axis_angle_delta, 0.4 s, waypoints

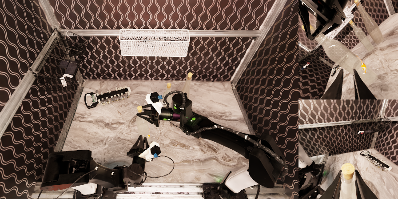R 268 93 302, 18 97 -14, 98 -19 -7, 29. L 191 84 186, 99 -13 0, -10 -74 -67, 24. Camera -125 54 892, 62 0 -79, 1 -100 0

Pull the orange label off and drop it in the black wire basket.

right position: -0.2 -0.2 2.9; rotation: 0.73 -0.68 0.05 5.8; gripper: 0.0
left position: 0.0 -0.5 -0.3; rotation: -0.30 0.16 -0.94 1.8; gripper: 2.3
